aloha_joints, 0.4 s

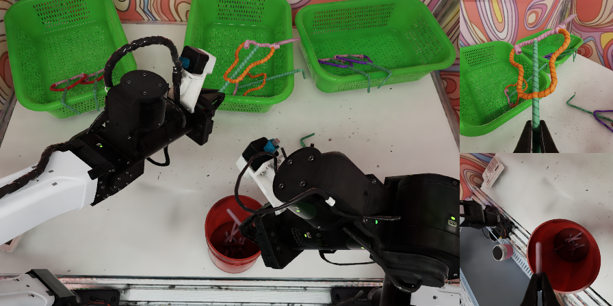R joints 68 63 64 -54 -4 39, 99 -28 223, 16 60 -79, 54 -72 -44, 4. L joints -38 81 47 14 5 -3, 340 20 213, 69 -65 -32, -66 -75 9, 7. Camera -16 15 690, 45 -3 -89, -1 -100 3
[-0.664, 1.405, 0.825, 0.249, 0.095, -0.059, 0.07, 1.188, 1.108, 1.124, -0.935, -0.077, 0.678, 0.05]

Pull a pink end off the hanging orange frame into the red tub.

[-0.619, 1.446, 0.881, 0.160, 0.170, 0.083, 0.05, 1.214, 1.077, 1.061, -0.907, -0.006, 0.664, 0.01]
